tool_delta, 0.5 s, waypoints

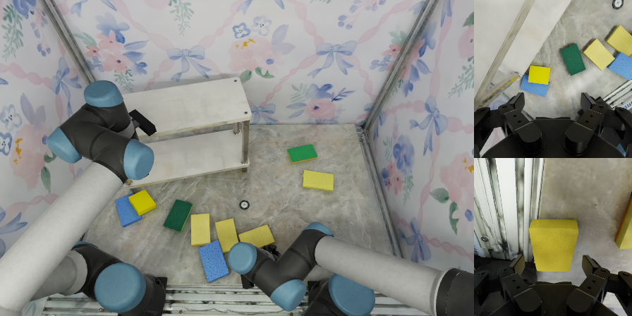R 130 984 230, 47 88 9, -18 0 98, 85. L -325 736 485, -3 100 -3, 73 0 -69, 85. Camera 1034, -2 82 57, 100 2 0

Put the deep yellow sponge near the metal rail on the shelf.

R507500523500500500500 L500500500
